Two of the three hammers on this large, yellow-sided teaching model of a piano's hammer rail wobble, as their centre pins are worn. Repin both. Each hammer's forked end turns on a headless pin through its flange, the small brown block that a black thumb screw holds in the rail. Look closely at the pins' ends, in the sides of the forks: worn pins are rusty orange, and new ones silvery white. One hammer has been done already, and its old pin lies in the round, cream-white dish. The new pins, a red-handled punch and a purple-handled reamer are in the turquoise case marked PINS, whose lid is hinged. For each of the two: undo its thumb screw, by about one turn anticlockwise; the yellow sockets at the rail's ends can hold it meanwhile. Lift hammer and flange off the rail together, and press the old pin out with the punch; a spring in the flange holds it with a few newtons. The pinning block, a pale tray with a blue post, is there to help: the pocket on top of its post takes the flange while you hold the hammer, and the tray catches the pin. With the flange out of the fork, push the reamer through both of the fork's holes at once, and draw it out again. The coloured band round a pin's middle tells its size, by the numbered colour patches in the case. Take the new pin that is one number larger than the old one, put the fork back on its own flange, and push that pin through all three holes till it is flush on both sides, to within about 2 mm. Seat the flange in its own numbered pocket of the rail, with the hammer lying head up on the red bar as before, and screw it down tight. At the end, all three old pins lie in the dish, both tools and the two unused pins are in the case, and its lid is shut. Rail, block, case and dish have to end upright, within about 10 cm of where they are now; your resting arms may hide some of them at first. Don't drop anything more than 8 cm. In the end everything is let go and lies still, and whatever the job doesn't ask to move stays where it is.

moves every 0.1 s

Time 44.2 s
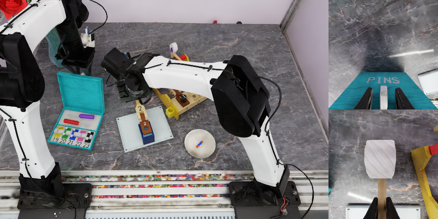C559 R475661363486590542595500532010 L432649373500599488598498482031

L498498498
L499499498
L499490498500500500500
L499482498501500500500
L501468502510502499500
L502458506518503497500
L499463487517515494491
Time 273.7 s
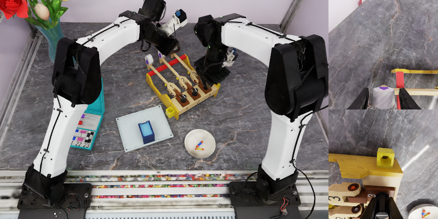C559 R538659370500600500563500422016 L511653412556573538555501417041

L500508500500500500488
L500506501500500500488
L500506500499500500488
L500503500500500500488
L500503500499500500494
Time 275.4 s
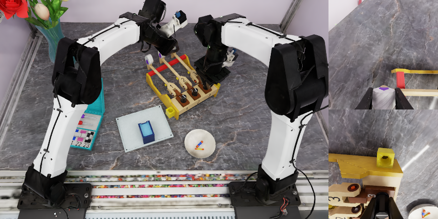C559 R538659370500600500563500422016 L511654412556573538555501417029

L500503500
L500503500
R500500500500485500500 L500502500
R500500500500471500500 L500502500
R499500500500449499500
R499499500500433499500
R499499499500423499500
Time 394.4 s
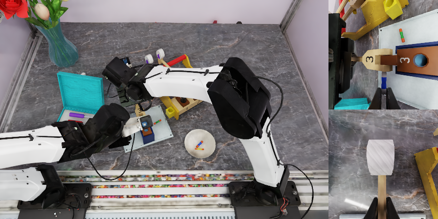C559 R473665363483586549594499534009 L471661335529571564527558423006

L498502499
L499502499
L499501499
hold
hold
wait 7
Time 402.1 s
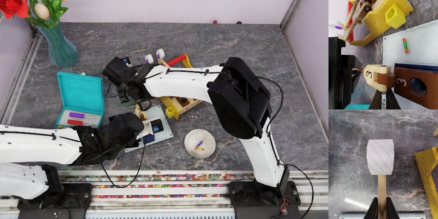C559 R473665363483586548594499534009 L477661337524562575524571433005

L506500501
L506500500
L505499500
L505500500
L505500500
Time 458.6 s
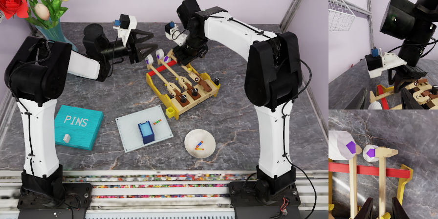C559 R517656396481594529577496564026 L493632397596494526527501404047

R502517503
R503520499
R502521497
R503519496499500499500
R503518496
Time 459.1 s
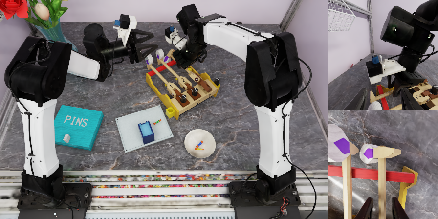C559 R517661396481594529577495564026 L493632397596494526527500404047

R503514496
R502512497
R502509497
R502508497
R503508497
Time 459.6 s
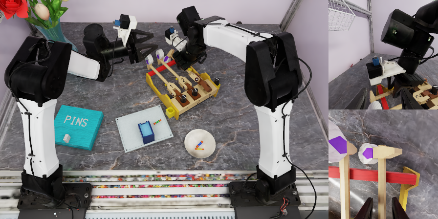C559 R517662396481593530577495564026 L493632397596494526527500404047

R503508496
R502507496
R502505498
R501502499
hold
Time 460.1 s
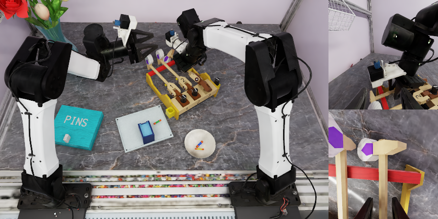C559 R518664395481594529577496564026 L493632397596494526527500404047

R500501500499500499474
R500501500499500499474
R500500500499500500490
R500499500499500500492
R500500500499500500492
R500500500499500500492
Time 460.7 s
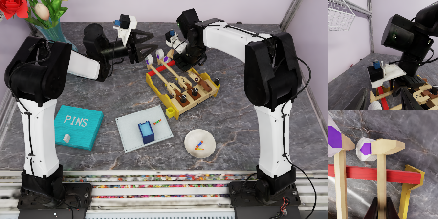C559 R518664395482594528577495564009 L493632397596494526527500404047

hold
hold
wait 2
R502500500499502500491
R503499501499503500491
R504498502499505501491
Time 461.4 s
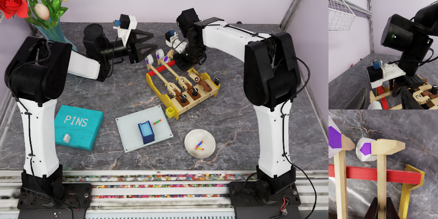C559 R518664395482594528577496564010 L493632397596494526527500404047

R505497502498507502491
R506497502498509502491
R505496502497509503491
R503493499496508506491
R501491498494508508491
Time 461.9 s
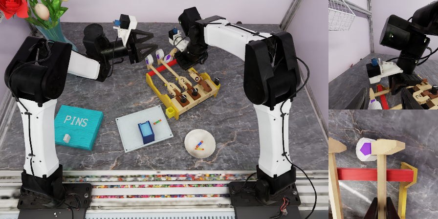C559 R520664396482595527582499557010 L493632397596494526527500404047

R499486496491507513491
R496481494489505516491
R495479493489504519491
R493477493489504520491
R490475492489503522491
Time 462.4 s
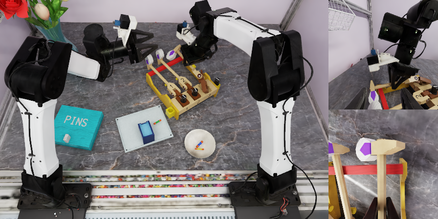C559 R522660396469593518585519550010 L493632397596494526527500404047

R487472493489503524491
R486467493487503529491
R486463493486503533491
R488460494485504535491
R489458495486504536491
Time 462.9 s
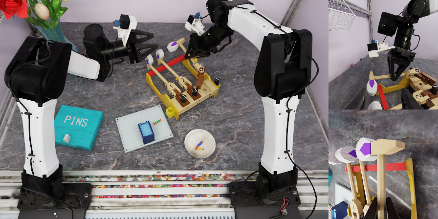C559 R522651397443582509578550538010 L493632397596494526527500404047

R487458495487503537491
R486458495489503537491
R485461494491503536491
R486465494493502535491
R486466492495502535491
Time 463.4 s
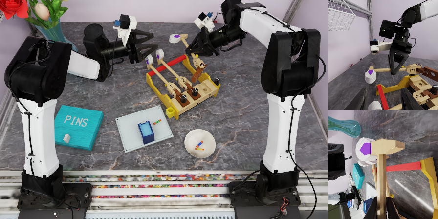C559 R521646396418558504557579522010 L493632397596494526527500404047

R487458494499502535491
R487450495505502535491
R487439496510501535491
R487433492512499535491
R488433487512497534491
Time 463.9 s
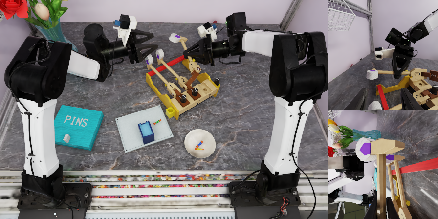C559 R518645393404528509529595511010 L493632397596494526527500404047

R492452478500498527491
R495470470488499521491
R496472473490497515491
R496466484498496511491
R496459494508496508491
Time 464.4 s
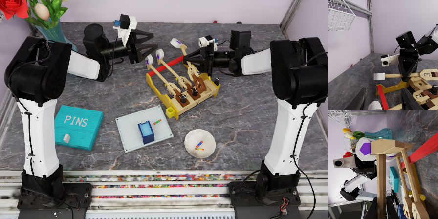C559 R517644388401512510511599492009 L493632397596494526527500404047

R497464493510496505491
R498470491509495504492
R498473490508495503491
R498476491508496503492
R499483494506498502491
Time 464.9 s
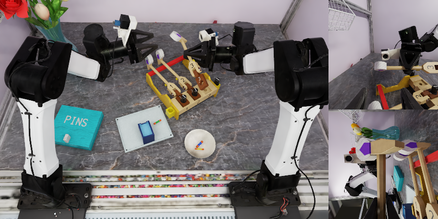C559 R517637387401508508508600499009 L493632397596494526527500404047

R499493496503499501491
hold
R499504500
R499503501
R499503501
R499503501
R499503501
R499503501
R499503501
R500503501
R500503501
R500503501
R500503501 L506501504498499501500
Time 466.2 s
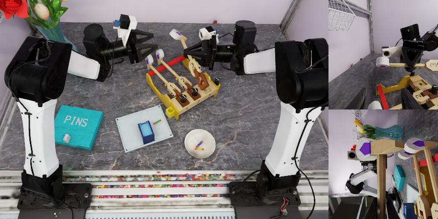C559 R517635386400507507507600501010 L493632397596494526527500404047

R500503501 L512503509497498501500
R500503501 L524501512497498502500
R500502501 L533497516
R500502501 L536494515
L534493514501499501500
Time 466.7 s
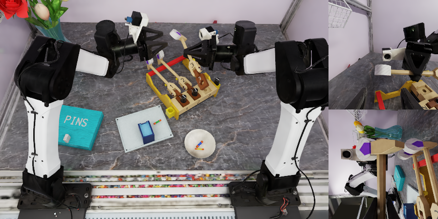C559 R517635386401507507507600501010 L502632400596496526526497404047

L525495513
L520495511
L518496510502498501500
L518495509
L518495507503500500500
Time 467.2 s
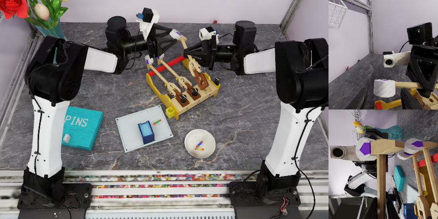C559 R517636386401507508507600501010 L509632403596497527527498404047

L516494505
L510495504
L506495504
L504494503
L504494503
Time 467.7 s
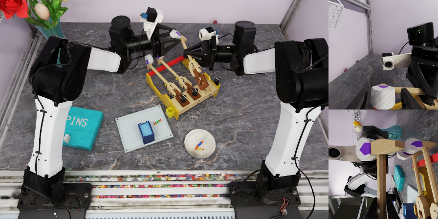C559 R517636386401507507507600500010 L512632403596498526526498404047

L504494503
L504494503
L504495502
L503497501
hold
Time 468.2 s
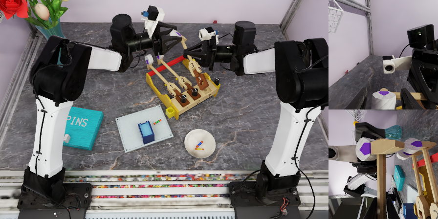C559 R517636386401507507507600500010 L513630404596497527527500404047

hold
hold
hold
hold
hold
L499499500500500500460
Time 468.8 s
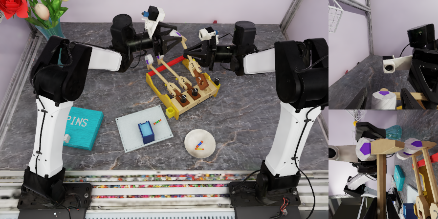C559 R517636386401507508507600500010 L513630404596497527527500404038

L499500500500500500460
L499499500500500500472
L500500500500500500472
L500500500500500499472
hold
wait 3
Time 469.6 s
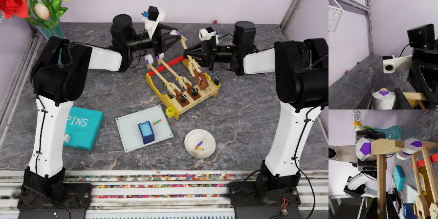C559 R517636386401507508507600500010 L513631404596497527527499404029

R500499500501500500523
R500499500501500500523
R500499500501500500518
L500497500
L500496500
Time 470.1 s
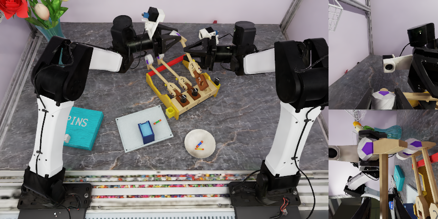C559 R517636386401507508507600500031 L513631404596496527527500404029

L500496499
L499497500
L499497500
L500497500
L500497499
L500497499
L500497500
L500498499
L500497500
L500497500
L500497500
L500498500
L500498500
L500497500
R502512498494502492507 L500498500
R504525496488505484507 L500498500
R506524494493506474500 L500498500
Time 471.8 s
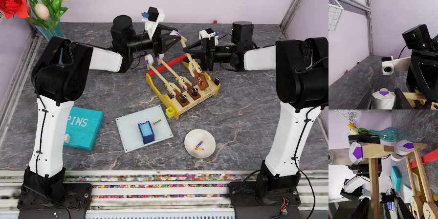C559 R517640387402515509514599497037 L513631404596496527527499404029

R508519490500506467500 L500498500
R509511490508503463500 L500497500
R511509491511502462500 L499497499
R513509493511501462500 L500497499
R514508494510500462500 L500497499
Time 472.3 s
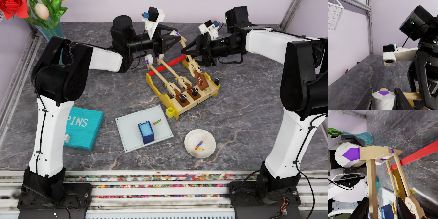C559 R518641388415550518552585508037 L513631404596497527527499404029

R515506496510501462492 L500497499
R515503497511501462492 L500497499
R516501498512502463495 L500497499
R517499499512503463500 L500497499
R518498499513504464500 L499497500
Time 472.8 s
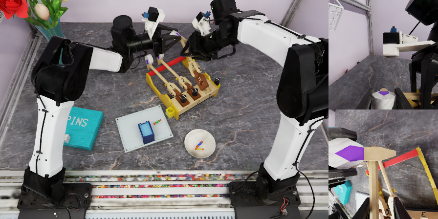C559 R519642389443577528582553521030 L513631404596497527527499404029

R519496499513504464500 L499498500
R520494499512504464500 L500498499
R520492500512504464500
R518491499511503465500
R516494497509503465500
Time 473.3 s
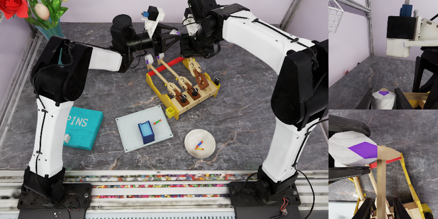C559 R519639389476588541595513527030 L513630404596496527527500404029

R510497497506502473500 L500502500
R505502498503501481500 L500502500
R507510499499502487500 L500502500
R510512499497503491500 L500502500
R510511499497503493500 L500502500
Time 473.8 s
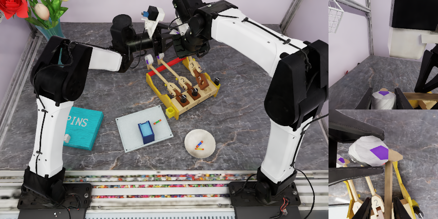C559 R518637389490588546596496529030 L513630404596496527527500404029

R509508498498502495500 L500502500
R508507499498502496500 L500502500
R507507498498502496500 L500502500
R506507498498502497500 L500502500
R505506499498502498500 L500502500
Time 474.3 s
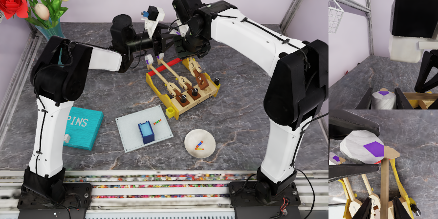C559 R519638388493589546596493528030 L513630404596496527527500404029

R503504499 L500502500
R502502500 L500502500
L500502500
hold
hold
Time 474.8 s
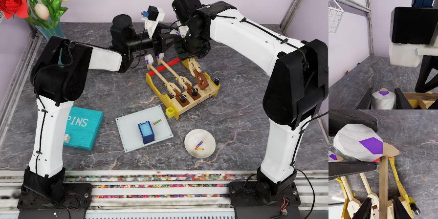C559 R520639388494589545596492528030 L513630404596496527527500404029

R500500501500500500470
R499500500500500500470
R499500500500500500489
R499500500500500501492
R499500501500500501492
R499500500500500501492
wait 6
L500502500500500501522
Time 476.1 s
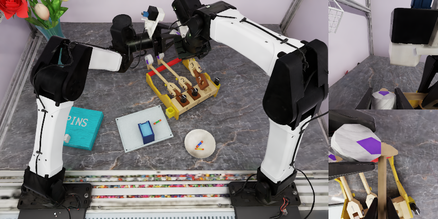C559 R520639388495589545596492527009 L513630404596496527527500404030

L500502500500500501522
L500501500500500501519
hold
hold
hold
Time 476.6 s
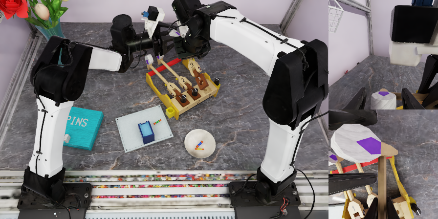C559 R520639388494589545596493527009 L513631404596496527527499404049

hold
hold
L492498497501501500500
L484497494502501499500
L476497490502502499500
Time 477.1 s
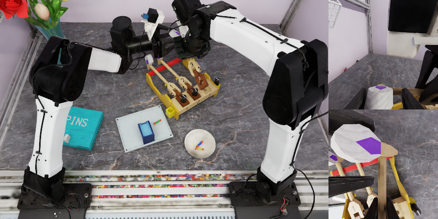C559 R519639388494589545596493527009 L512633402596498526526498404049

L468492490504502498500
L455487489504502498500
L447484486504502498500
L451485488503500499500
L459486492503499499500
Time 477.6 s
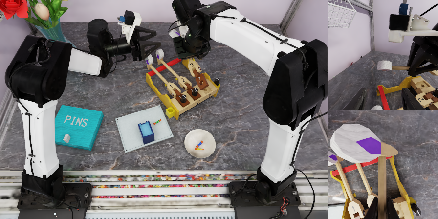C559 R520639388494589545596493527009 L494631399596498528528498404049

L478491494
L491495495
L497498497
L498498498
L498497499
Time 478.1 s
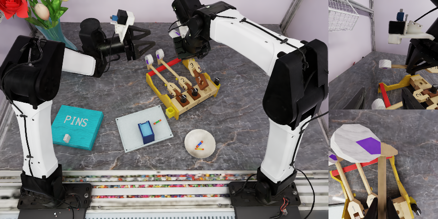C559 R520639388494589545596493527009 L490630398596498528528499404049

L497497499
L497498499
L498499500
L498499501
hold
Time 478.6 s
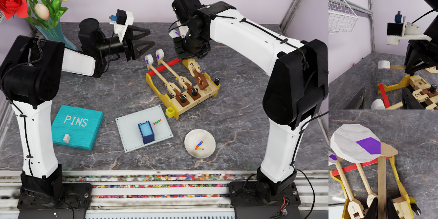C559 R520639388494589545596493527009 L490629397596497527527500404049

hold
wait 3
R493500501498496507491
R486501502496492515491
R484503503492488524491
R485503505490486530491
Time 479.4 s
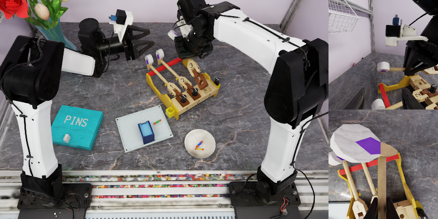C559 R518641389481590540595506532009 L490629397596497527527500404049

R487502506489485532491
R486503505488484532491
R485507503487483532491
R484509502486483532491
R485505504488484531491
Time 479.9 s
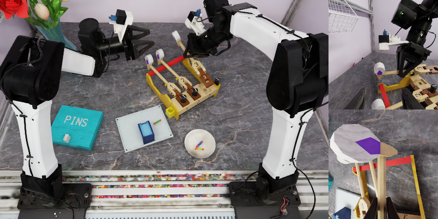C559 R520646392447582521582543537009 L490629397596497527527500404049

R485499506490485531491
R486503506492486529491
R487510505492487526491
R490518503494490519491
R492520503496493513491
